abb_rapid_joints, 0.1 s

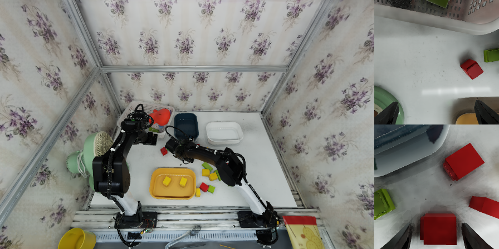R joints 52 140 113 -56 30 74, 355 47 23, 47 -19 -86, -38 -93 -1, 59. L joints -3 99 83 -60 1 1, 369 287 141, 26 -1 -97, -5 -100 0, 89. Camera -123 64 889, 64 -1 -77, -1 -100 1
T_ROB_R: MoveAbsJ [52.3,139.7,112.8,-56.4,29.5,74.0], vmax, fine, tool0;
T_ROB_R: g_MoveTo 59.4;
T_ROB_L: MoveAbsJ [-3.3,98.7,82.9,-59.8,0.8,0.8], vmax, fine, tool0;
T_ROB_L: g_MoveTo 89.4;

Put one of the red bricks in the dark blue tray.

T_ROB_R: MoveAbsJ [52.2,140.5,113.1,-56.4,29.0,73.7], vmax, fine, tool0;
T_ROB_R: g_MoveTo 60.1;
